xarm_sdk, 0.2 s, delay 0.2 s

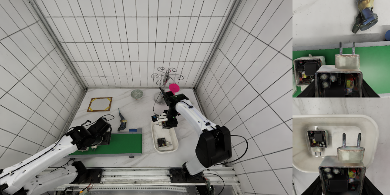R 273 -203 143, -3 10 -99, 99 10 -2, 59. L 185 198 120, 33 1 -94, -4 -100 -2, 59. Camera -54 -65 800, 65 0 -76, 0 -100 0
right.set_servo_cartesian([273.3, -203.5, 143.0, -179.0, -6.0, 95.8])
right.set_gripper_position(535)
left.set_servo_cartesian([185.4, 197.6, 120.3, -178.8, -19.1, -2.7])
left.set_gripper_position(534)

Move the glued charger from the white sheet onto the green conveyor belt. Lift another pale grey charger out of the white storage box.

right.set_servo_cartesian([273.3, -203.5, 143.0, -178.9, -6.0, 95.7])
right.set_gripper_position(409)
left.set_servo_cartesian([162.9, 188.1, 114.5, -179.6, -21.1, 1.1])
left.set_gripper_position(413)
